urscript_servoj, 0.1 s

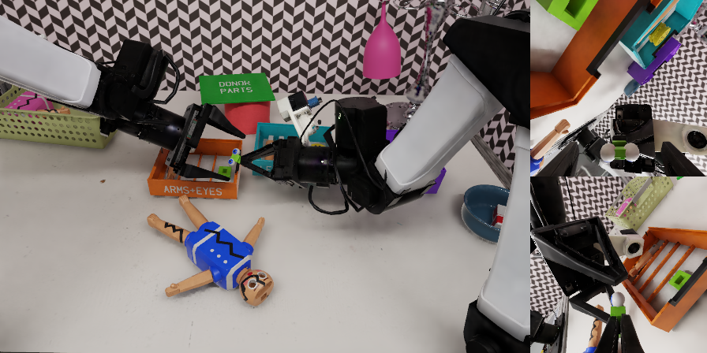R joints 24 104 34 56 -46 35, 324 -28 101, 32 93 -20, 59 -36 -72, 5. L joints -25 107 65 -8 52 -84, 338 4 104, 2 -88 -47, 62 -36 70, 68. Camera -157 -24 480, 76 -5 -65, -4 -100 3
servoj([0.4188, 1.8224, 0.5883, 0.9706, -0.7955, 0.6187]) # right
rq_move(242) # right
servoj([-0.4315, 1.8699, 1.1286, -0.1315, 0.9116, -1.4644]) # left
rq_move(70) # left

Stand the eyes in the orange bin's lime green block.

rq_move(255) # right
servoj([-0.4309, 1.8664, 1.1242, -0.1303, 0.9141, -1.4630]) # left
rq_move(83) # left
